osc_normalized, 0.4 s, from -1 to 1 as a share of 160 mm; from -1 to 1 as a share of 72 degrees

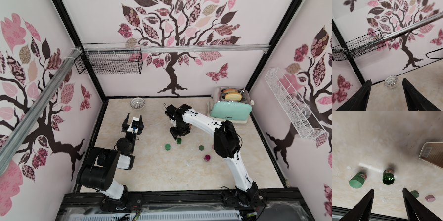R 336 -10 74, -1 0 -100, 42 -91 0, 61. L 372 245 241, 96 -11 26, -1 -93 -37, 61. Camera -125 74 890, 64 -1 -77, -2 -100 -1

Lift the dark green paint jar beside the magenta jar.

[0.001, 0.003, -0.037, 0.000, 0.000, 0.000, -0.37, 0.000, 0.000, 0.000, 0.000, 0.000, 0.000, -0.37]
